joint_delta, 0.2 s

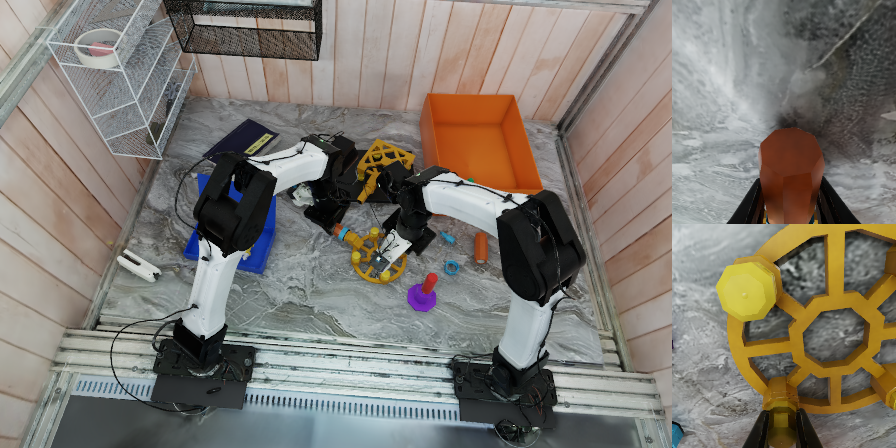R joints 37 109 75 -55 1 -105, 279 -100 43, 2 1 -100, 63 78 2, 18. L joints -30 124 93 -59 11 -90, 337 68 25, -9 -15 -98, 86 -51 0, 30. Camera -186 33 894, 52 3 -85, 7 -100 1

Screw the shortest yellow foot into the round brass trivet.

R498497494504497854495 L501499498500496500470
